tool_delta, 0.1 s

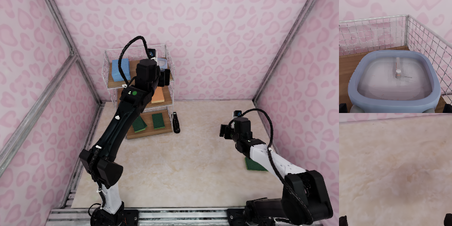R 328 744 515, 8 60 80, 100 0 -9, 92. L -65 446 621, 10 24 96, 99 0 -11, 92. Camera 894, -1 77 64, 100 1 0

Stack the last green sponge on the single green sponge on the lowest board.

R477523486478498517501 L497501475501500499501
